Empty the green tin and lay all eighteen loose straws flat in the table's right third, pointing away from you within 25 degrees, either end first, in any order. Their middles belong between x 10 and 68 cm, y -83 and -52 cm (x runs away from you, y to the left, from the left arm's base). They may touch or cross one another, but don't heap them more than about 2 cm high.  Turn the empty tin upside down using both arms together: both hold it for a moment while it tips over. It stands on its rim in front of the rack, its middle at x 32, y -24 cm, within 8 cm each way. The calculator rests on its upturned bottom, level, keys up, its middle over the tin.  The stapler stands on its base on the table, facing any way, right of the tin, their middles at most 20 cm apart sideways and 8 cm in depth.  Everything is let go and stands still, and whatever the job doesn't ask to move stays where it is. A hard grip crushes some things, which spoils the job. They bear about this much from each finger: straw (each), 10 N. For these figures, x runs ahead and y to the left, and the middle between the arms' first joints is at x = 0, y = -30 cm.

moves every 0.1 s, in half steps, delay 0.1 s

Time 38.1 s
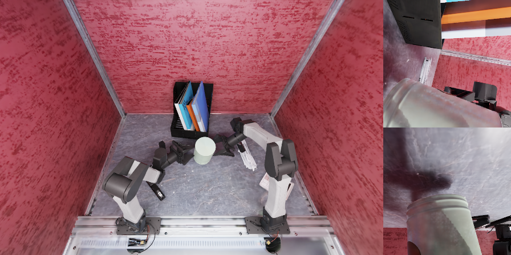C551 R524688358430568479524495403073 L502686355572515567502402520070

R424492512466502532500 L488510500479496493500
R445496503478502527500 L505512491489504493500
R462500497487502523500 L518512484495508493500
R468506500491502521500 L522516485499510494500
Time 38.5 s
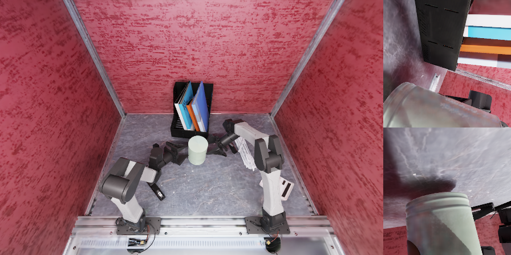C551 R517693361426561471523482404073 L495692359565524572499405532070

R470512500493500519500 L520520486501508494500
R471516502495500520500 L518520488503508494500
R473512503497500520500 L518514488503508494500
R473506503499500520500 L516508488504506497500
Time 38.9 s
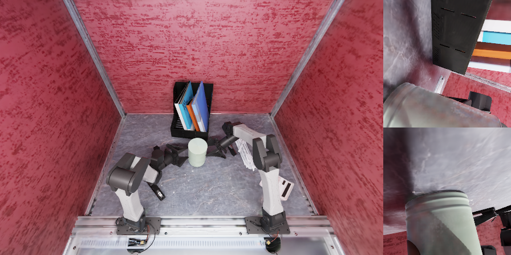C551 R517698361425559470522480405073 L494697359565524572498406534070

R476502501498500516500 L518502488502508496500
R476502499498500514500 L518502488500508498500
R478502499498500512500 L520502488498508498500
R478502499498500512500 L520502486498508500500
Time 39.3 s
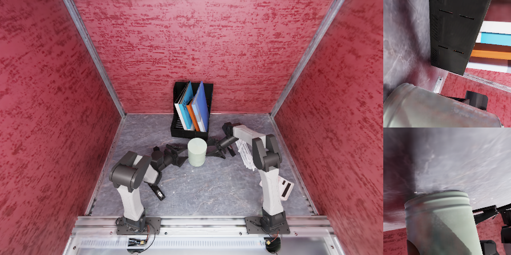C551 R517698361424557471522481404073 L494697359565522573497405531070

R478502497499500510500 L520502486498508500500
R478502497499498510500 L520502486498508500500
R478502497499498510500 L520502486496508499500
R478502497499498508500 L520502486496508499500
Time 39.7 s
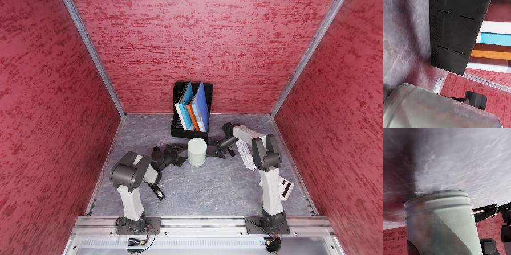C551 R517698361423557471522481404073 L494697359565522573497405531070

R478502499499498508500 L520502486496508499500
R491498505499502504500 L505506493494502501500
R507496511498504500500 L492512499492496503500
R527486513496504499500 L470504496492494503500
R546476516492506499500 L451498492490494503500
R554466517502502498500 L443478485493500505500
R562464520513498496500 L450458483501508506500
R561470514531490482492 L464456465504526515500
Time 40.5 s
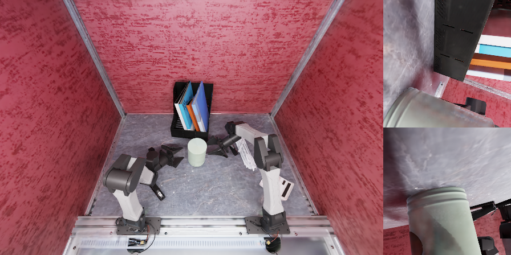C551 R521695363423557471521479404072 L487696358562525574497406533070

R556470507544482467492 L472470448505540525500
R560470508554478456491 L480478435500546528500
R569464515561478451495 L487476428496548528500
R581468527565476452489 L499478425485540524500
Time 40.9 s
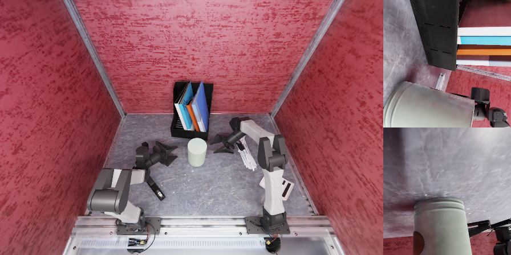C551 R530693364438575477528495404052 L479687353571527565514404525070

R593478532565474452500 L506484424473530523500
R609486544563472452490 L515498429464514530500
R621488550563470452500 L521510432458502541500
R630486559563466452491 L518526426455494555500
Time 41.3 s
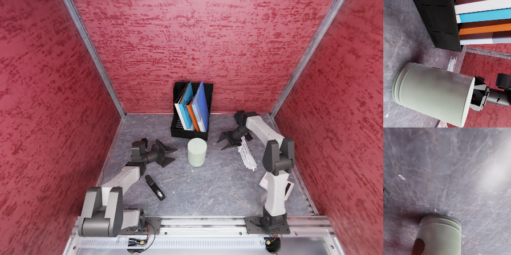C551 R543692367459591493543512410043 L480682345573541555528409530070

R631484563561464449500 L508538418451488564500
R631492577559458449490 L486548403449482570496
R630502587555456447500 L468554391446480574500
R627520595547454448491 L450552383450476576500
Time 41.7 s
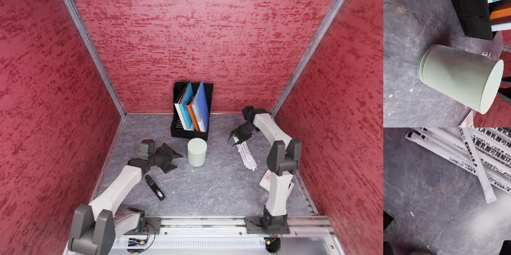C551 R560693373478597508560519422032 L485684335559565547549424544067

R623540598539454449500 L437544379454472579500
R600550583526462457495 L420530385464468580500
R580548567516470466500 L407518393473464581500
R554528549513478477500 L404506417485466571500
